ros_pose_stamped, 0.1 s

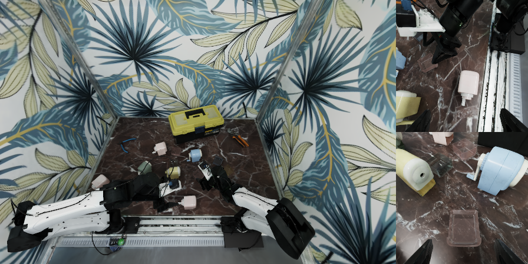R 234 -115 73, 57 54 -63, 69 -73 0, 74. L 97 22 197, 16 -71 -69, -97 -23 1, 82. Camera -99 -65 896, 62 -2 -79, -1 -100 2
right_pose: {position: {x: 0.2343, y: -0.1150, z: 0.0726}, orientation: {x: -0.839, y: -0.332, z: -0.401, w: 0.161}}
right_gripper: {position: 0.0736}
left_pose: {position: {x: 0.0967, y: 0.0219, z: 0.1969}, orientation: {x: 0.721, y: -0.570, z: 0.307, w: 0.249}}
left_gripper: {position: 0.0821}

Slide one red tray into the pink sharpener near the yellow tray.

right_pose: {position: {x: 0.2342, y: -0.1142, z: 0.0748}, orientation: {x: -0.836, y: -0.333, z: -0.406, w: 0.163}}
right_gripper: {position: 0.0727}
left_pose: {position: {x: 0.0932, y: 0.0046, z: 0.1759}, orientation: {x: 0.673, y: -0.604, z: 0.317, w: 0.287}}
left_gripper: {position: 0.0807}
